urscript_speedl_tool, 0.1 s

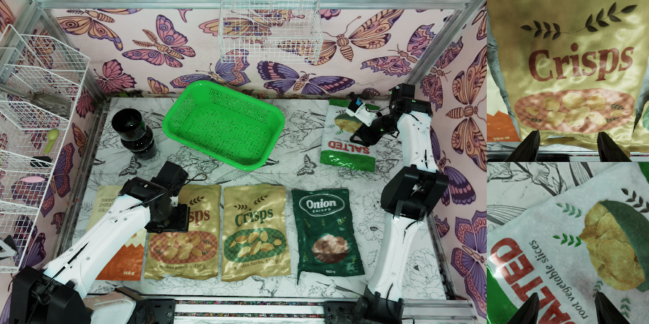R 389 841 528, -33 90 28, 69 2 73, 54. L -196 795 204, 2 100 0, 100 -2 0, 53. Camera 897, 0 89 45, 100 0 0

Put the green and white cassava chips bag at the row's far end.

speedl(in_tool([0.003, 0.003, -0.002, 0.00, 0.00, 0.00]), a=5) # right
rq_move(110) # right
speedl(in_tool([0.000, 0.000, 0.000, 0.00, 0.00, 0.00]), a=5) # left
rq_move(110) # left
